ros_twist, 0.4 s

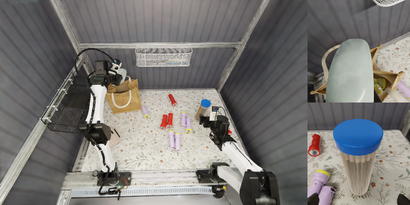R 340 -316 168, 92 -3 -39, -3 -100 0, 89. L 544 285 355, 80 -19 -57, -37 -91 -20, 38. Camera -120 57 903, 62 -1 -78, -2 -100 -1

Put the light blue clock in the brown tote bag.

right_twist: {linear: {x: 0.000, y: 0.000, z: 0.001}, angular: {x: 0.00, y: 0.00, z: 0.00}}
right_gripper: {position: 0.090}
left_twist: {linear: {x: 0.010, y: 0.012, z: -0.036}, angular: {x: 0.04, y: -0.03, z: 0.01}}
left_gripper: {position: 0.000}
